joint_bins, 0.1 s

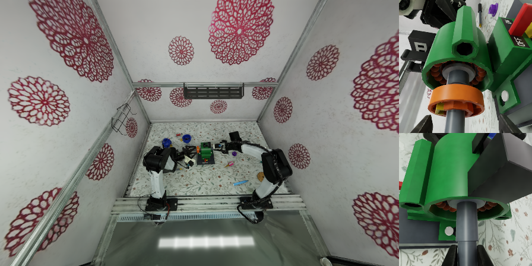R joints 18 100 59 -13 -42 -71, 357 -71 107, 24 77 -59, 91 4 42, 18. L joints -12 116 29 80 51 86, 348 95 96, 44 -90 -6, -17 -2 -99, 65. Camera -137 65 878, 65 -1 -76, -2 -100 0

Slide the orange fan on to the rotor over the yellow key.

128 129 129 128 128 128 0 128 128 128 128 128 128 175
